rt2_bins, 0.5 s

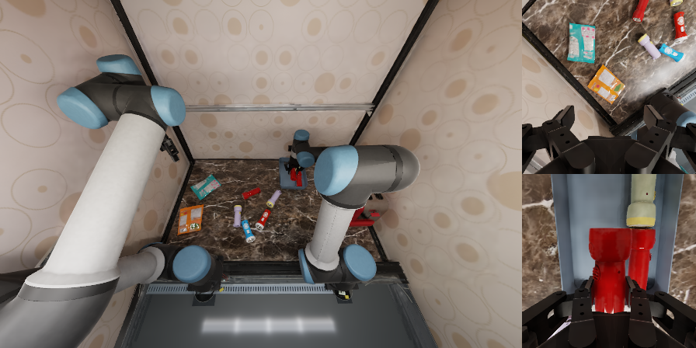R 535 -156 106, 0 -1 -100, -6 -100 1, 34. L 319 396 468, 0 0 -100, -65 -76 0, 85. Camera -127 56 884, 64 -1 -77, -1 -100 0

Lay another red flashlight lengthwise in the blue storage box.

0 128 129 108 128 128 128 255 128 128 128 128 128 128 0
